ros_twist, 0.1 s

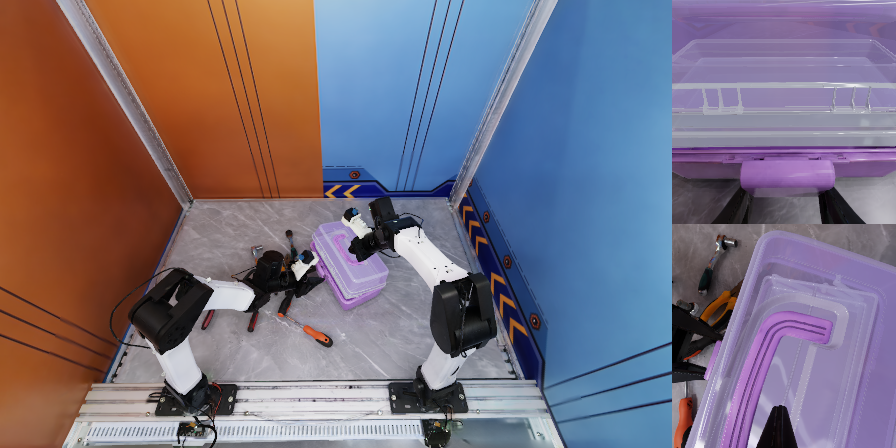R 377 -117 161, 29 53 -79, 67 -70 -22, 0. L 336 -6 82, 41 -81 -42, -89 -46 1, 46. Camera -131 -65 883, 65 0 -76, -1 -100 0

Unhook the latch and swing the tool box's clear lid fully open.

right_twist: {linear: {x: 0.036, y: -0.085, z: 0.013}, angular: {x: 0.56, y: -0.04, z: 0.24}}
right_gripper: {position: 0.000}
left_twist: {linear: {x: 0.001, y: 0.000, z: -0.004}, angular: {x: 0.00, y: 0.00, z: 0.00}}
left_gripper: {position: 0.034}
